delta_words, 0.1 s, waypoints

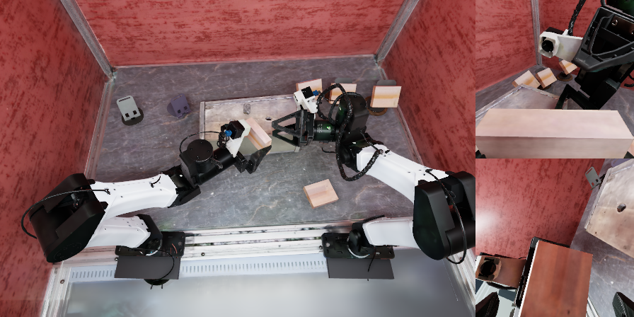R 99 606 399, -99 10 11, 13 93 33, 95. L 43 618 381, 80 5 59, 59 0 -80, 86. Camera 845, -1 89 46, 100 1 0

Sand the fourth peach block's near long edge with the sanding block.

R left 5 down 18 away 19 tipaway 9 ccw 4 tipright 6 open 1 L left 21 down 9 away 23 cw 2 close 41
